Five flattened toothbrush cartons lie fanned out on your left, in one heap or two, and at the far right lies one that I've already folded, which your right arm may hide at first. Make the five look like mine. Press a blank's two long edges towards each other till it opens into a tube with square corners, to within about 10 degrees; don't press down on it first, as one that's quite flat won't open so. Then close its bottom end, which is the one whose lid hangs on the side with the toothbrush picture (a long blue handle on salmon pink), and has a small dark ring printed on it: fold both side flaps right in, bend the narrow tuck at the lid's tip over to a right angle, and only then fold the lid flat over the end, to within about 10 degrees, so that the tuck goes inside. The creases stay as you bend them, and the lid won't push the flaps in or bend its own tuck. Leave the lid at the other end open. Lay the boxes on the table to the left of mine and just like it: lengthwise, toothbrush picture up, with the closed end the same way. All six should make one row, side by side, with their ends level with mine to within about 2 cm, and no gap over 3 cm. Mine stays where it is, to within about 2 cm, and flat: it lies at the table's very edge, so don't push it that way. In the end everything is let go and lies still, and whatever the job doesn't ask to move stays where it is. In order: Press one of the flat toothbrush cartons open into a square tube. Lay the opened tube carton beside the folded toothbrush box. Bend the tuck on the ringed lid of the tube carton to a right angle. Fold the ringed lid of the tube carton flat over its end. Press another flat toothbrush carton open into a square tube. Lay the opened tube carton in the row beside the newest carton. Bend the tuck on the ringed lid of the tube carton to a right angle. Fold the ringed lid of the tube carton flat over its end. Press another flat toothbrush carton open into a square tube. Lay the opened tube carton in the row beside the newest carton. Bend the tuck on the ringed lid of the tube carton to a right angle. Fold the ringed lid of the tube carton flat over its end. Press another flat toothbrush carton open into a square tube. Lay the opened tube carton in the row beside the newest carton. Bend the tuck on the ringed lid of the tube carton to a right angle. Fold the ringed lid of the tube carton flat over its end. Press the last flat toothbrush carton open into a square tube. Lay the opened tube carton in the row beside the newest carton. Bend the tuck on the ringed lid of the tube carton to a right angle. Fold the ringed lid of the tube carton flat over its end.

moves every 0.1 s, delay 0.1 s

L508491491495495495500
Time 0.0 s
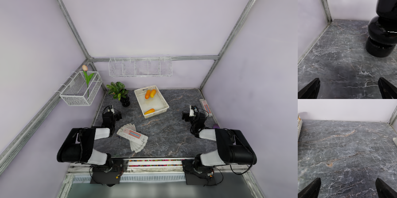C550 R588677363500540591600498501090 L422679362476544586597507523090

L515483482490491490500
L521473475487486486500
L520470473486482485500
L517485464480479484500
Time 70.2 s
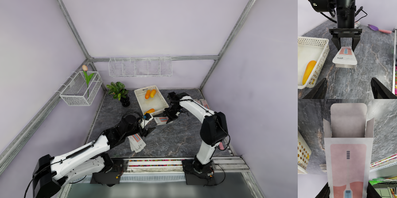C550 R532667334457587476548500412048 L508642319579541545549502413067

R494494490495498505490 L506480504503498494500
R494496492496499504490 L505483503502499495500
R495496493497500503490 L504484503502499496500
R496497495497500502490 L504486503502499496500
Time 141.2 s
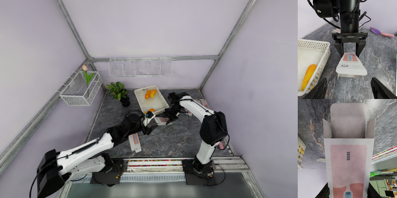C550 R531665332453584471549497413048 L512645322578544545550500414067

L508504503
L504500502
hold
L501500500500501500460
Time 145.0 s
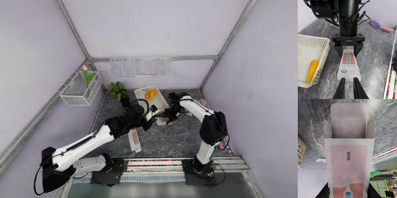C550 R531665332454584471549497413047 L512634322572557540550499413011

L500502499
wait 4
L501505501499500502500
L502509502
L503511502498500503500
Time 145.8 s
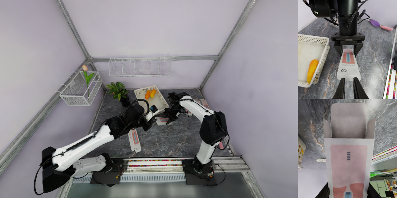C550 R531665332454584471549497413047 L512635322571558540549500413011

L503511502498500503500
L503510502498500503500
L503509502
L503509503498500502500
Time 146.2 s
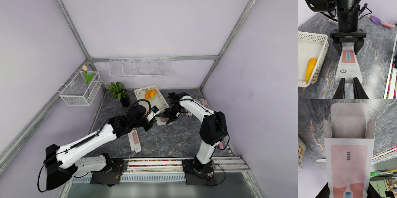C550 R531665332454584471549497413047 L513638322570560539549499413011

L503509502
R498499499 L503507502
R497498499 L502506502
R497497498 L502505502
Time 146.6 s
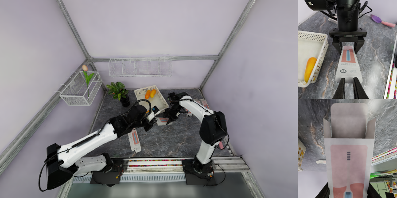C550 R532666332455585472550497413047 L513638322569561538549499413011

R497497498 L502505502
R497497499 L502505502
R497497498 L502506502
R498497498 L501506501
R498497498 L500507500
R498498498 L499505500
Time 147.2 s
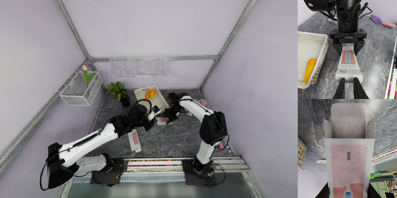C550 R531665332453583471549498413047 L514640323569562538549499413011

R502500499 L498501499
R502500499 L498500499
R502500499 L498500499
R502500499 L498500499
R502501499 L498500499
R502500499 L498500499
R502500499 L498500499
R502500500 L498500499
R502500500
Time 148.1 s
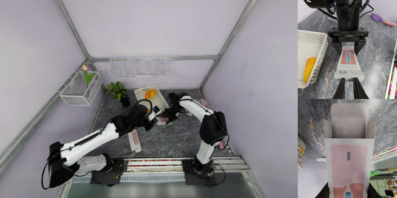C550 R531665332453583471549497413047 L514640323569562538549499413011

hold
hold
L500498501
L500498501
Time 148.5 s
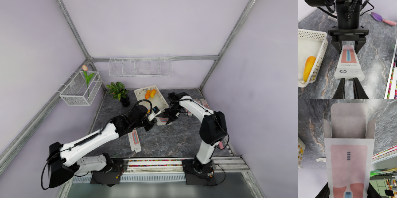C550 R531665332453583471549497413047 L513640323568563538549499413011

L501497501
L501497500
L501497500
L501497501
L501497501
L494491497502499498509
L488484494504499496509
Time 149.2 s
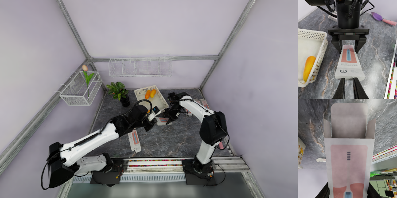C550 R531665332454584471550497413048 L513640323568563538549499413014

L499474499505500494506
L514467506505501494500
R500501502 L524481512502501497500
R501501502 L527494514500501500500
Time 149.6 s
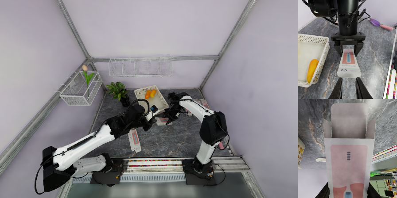C550 R531665332454584471550497413048 L514632323572557540549500413019

R501501502 L524511511498501503500
L524516511497501505500
L518510508498501503500
L511504505
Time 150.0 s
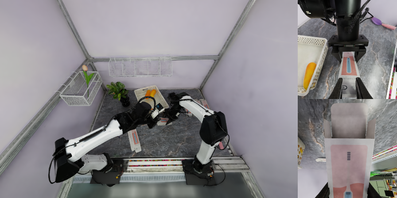C550 R531665332454584471550497413048 L520638326569563537548499412019

L499505498499500501500
L493508495
L492509495
L491509495499500501500
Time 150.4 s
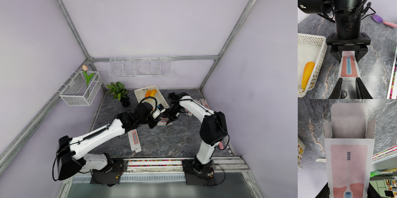C550 R531665332454584471550497413048 L518642325567565536548499412019

L493505497500500501500
L494505497
L494505497499500501500
L496504498
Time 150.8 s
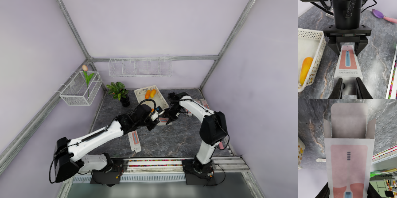C550 R531665332454584471550497413048 L516644324566566535548498412019

L499504500
L500506501499500501500
L502507502499500501500
L503505502
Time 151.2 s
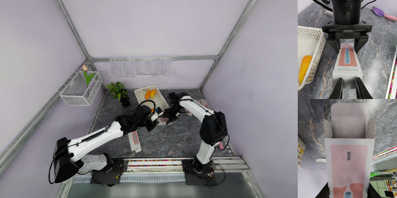C550 R531665332454584471550497413048 L516645323566567535548498412019

L503505502
L503505502
L503505502
L503505502
L503505502
L502504502
L502502502
hold
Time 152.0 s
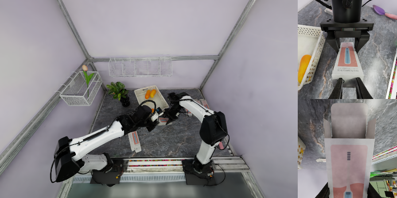C550 R531665332454584471550497413048 L516646324565568535548498412019

hold
hold
hold
hold
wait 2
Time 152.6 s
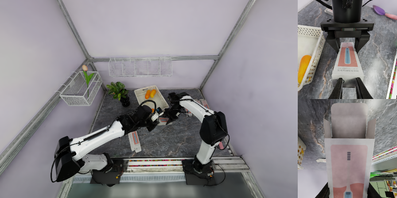C550 R531665332454584471549497413048 L517646324565567535548498413019

hold
L492489497502499498540
L483479495504498495540
R513499503504494498490 L476486495500492497540
R529499508508488495490 L472496495496487499531
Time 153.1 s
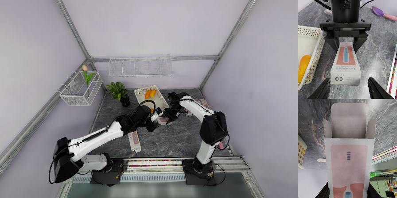C550 R531665332453584472550499413048 L514644323567565536549498413067

R531499509509488493490 L478504496494487502521
R539499513511486491490 L476517496490485505506
R543501512511483489490 L474521495488483507500
R538502510510484490490 L475517494489485506500
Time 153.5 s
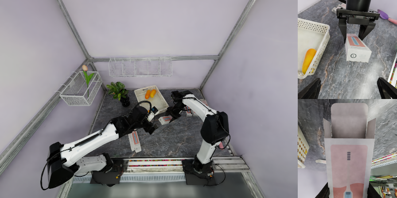C550 R540664336459588476560505420048 L510646323562568540560493420087

R542503512510483489490 L474517493489484506500
R545503512511481489490 L472517493488483506500
R539502511509484490490 L474515493490485505500
R542503514510483489490 L473516493489484506500
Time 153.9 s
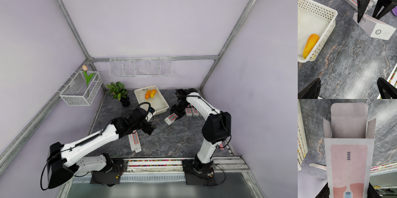C550 R552664341469593481572510431048 L504651322552575540571487431087

R543503517511481489490 L471517492488483506500
R537503515510484490490 L474515493490485506500
R539506520511483489490 L471517493489483506500
R540508524512482488490 L469519494488482507500
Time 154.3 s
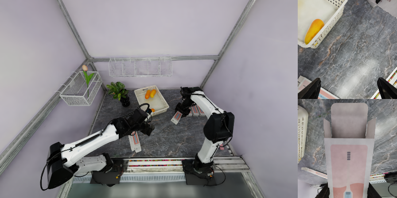C550 R561664344476596485580511441048 L500655321546580539579484441087

R534507525511484490490 L472516494490484506500
R535510531513483489490 L471518493489483507500
R533512536514482489490 L470520492488482508500
R528511533513484490490 L472518493489484508500
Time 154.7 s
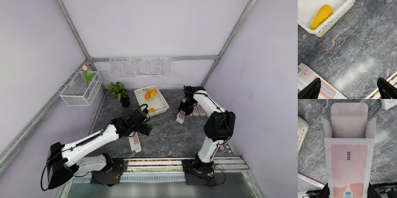C550 R569666351483598492589512455048 L495659320538585537587481455087

R527513538514484489490 L470521493488483508500
R526514542515482488490 L469524492487482509500
R522512539514485490490 L471522492489485509500
R521515543515484489490 L471523491488484509500
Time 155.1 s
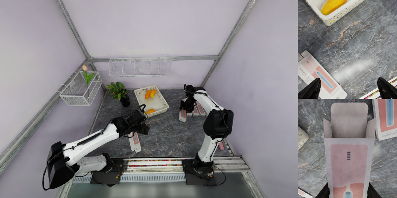C550 R575671361490599502596510472048 L489664319529590533594480472087

R520516546516484489490 L470523491487483509500
R517514542514486490490 L472521491488485509500
R517517545515485489490 L471522490487484509500
R518517548516484489490 L470523488486484509500
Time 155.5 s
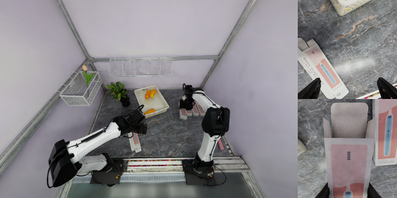C550 R577677370495599512599507488048 L484669319521594528598482487087

R517513544515487490490 L472521488487485509500
R517515545512490491490 L472522487486485509500
R516514545510494492490 L474521486486485508500
R515512544508496494490 L475520486487486508500
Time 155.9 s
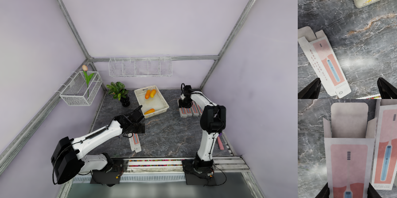C550 R579682381497598519600503499048 L479674319513597521599486503087

R513507531507498495490 L474521484486485508500
R511502519505499495490 L475520484486486508500
R510498511505500496490 L475519484486486508500
R509498511504500496490 L479514485488490507500
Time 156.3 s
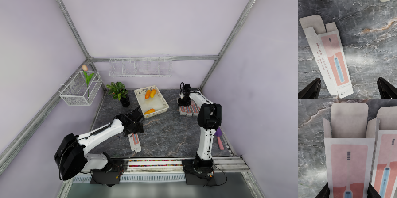C550 R580684384498598520600502501048 L475679318509599514598489516087

R509498510504501496490 L481512484489491506500
R508498510504501496490 L482511484490492506500
R507498509504501497490 L482511484490492506500
R505498507503501498490 L482511485490493507500
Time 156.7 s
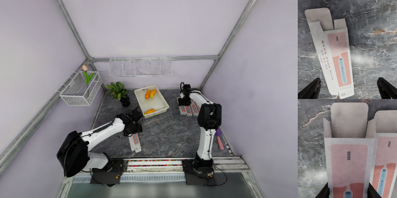C550 R581684386500597523600500501047 L474681318507599510597491524087

R503499504 L483510485490493506500
R501500502 L482510485490493506500
L483508484491494506500
L485506485492495506500
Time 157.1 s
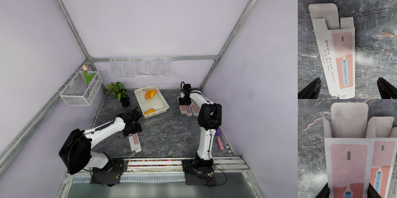C550 R582683387501597525600499500047 L472684318505600506595493529087

L487504485493497506500
L487503485493498505500
L487502485493498505500
L488502485494498505500
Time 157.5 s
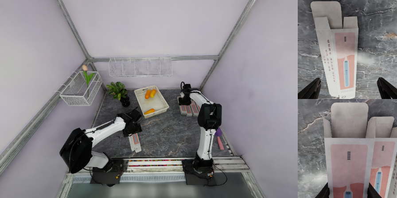C550 R582684387501597524600499500047 L471684317504600504595495531087

L489502486494499505500
L491501489496499504500
L494500493497500503500
L497500497
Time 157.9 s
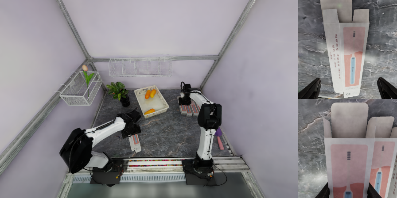C550 R582684387501597524600499500047 L469685314501600500595499533087

hold
hold
hold
L501499502
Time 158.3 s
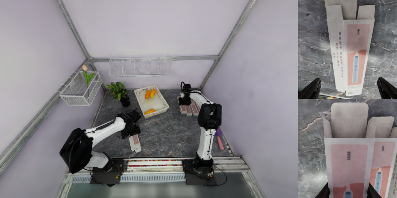C550 R582684387501597524600499500047 L469685314500600499595500533087

L501499502
L501499502
L501500502
L501500502
L501499502
L501499502
L501499502
L501499502
L501499502
L501499502
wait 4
R500506500498499500490 L501511501
R500511500497499500490 L502519502
R499514499496499500490 L502524501500501499500
R499515499496499499490 L499525498
R500513500497499499490 L499521498
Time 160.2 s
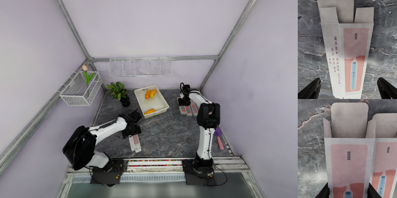C550 R582688387501598521600499500047 L469690315500600499595500533087

R501510501 L500517498
R501508500498499500490 L499514498
R500506501 L498513496
R500507501 L498513495
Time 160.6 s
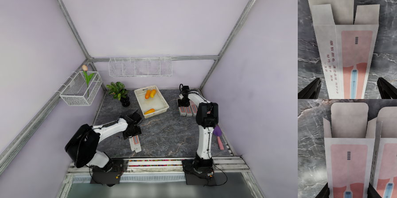C550 R582692387501598518600499500047 L470694315501600501595499533087

R500507500499499500490 L497514494
R500508500 L497515494
R500507500 L497512494
R500505500 L497508494
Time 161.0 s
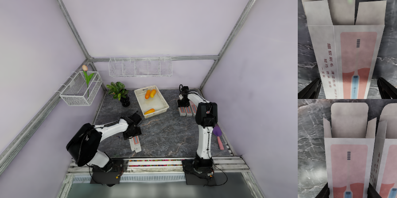C550 R582693387501599517600499500047 L470696315501600501594499533087

R500503500 L497506494
R500502500 L497506494
R500502500 L497506494
R500502500 L496506494
L496506493
R500502499 L496506493
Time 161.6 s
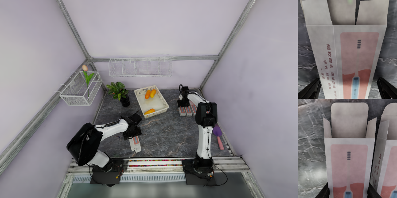C550 R582693387501598517600499501047 L470696315501600501594499533087

R500502498 L496506493
R500502498 L496505493
R500502498 L496506493
R500501498 L496506493
